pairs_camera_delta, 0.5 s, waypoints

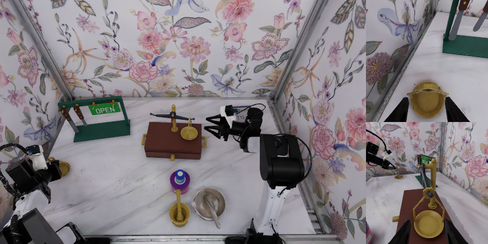R 104 7 893, -97 -17 16, 23 -74 63, 44. L -524 167 853, -27 -28 92, 94 -26 20, 48. Camera 865, 0 -64 -77

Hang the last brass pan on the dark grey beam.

R: position x=+0 y=+0 z=+0 rotation rx=+0.0 ry=+0.1 rz=+0.0 grip=+1 | L: position x=-5 y=-13 z=+9 rotation rx=+1.6 ry=-1.1 rz=+0.5
